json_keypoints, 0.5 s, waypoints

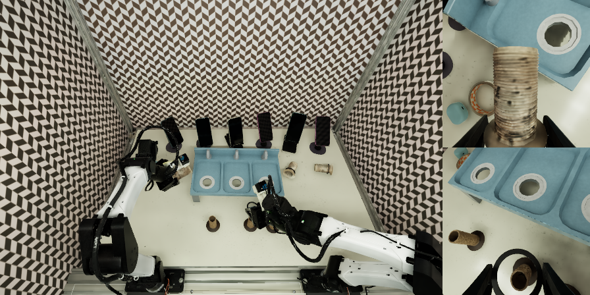R 214 -47 129, 57 47 -68, 46 -86 -20, 48. L 337 263 147, 39 -32 -86, -84 -50 -19, 56. Camera -117 67 892, 63 1 -78, 0 -100 -1
{"right": {"points": [144.8, -102.8, 210.1, 197.9, -17.7, 136.0, 229.1, -76.3, 122.1]}, "left": {"points": [291.1, 301.8, 250.9, 305.2, 244.1, 139.9, 369.6, 282.3, 154.4]}}

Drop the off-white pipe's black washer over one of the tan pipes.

{"right": {"points": [121.7, -98.7, 192.0, 188.5, -29.1, 116.1, 210.7, -75.4, 110.6]}, "left": {"points": [301.3, 348.4, 220.6, 299.4, 309.9, 103.3, 351.4, 335.3, 108.5]}}
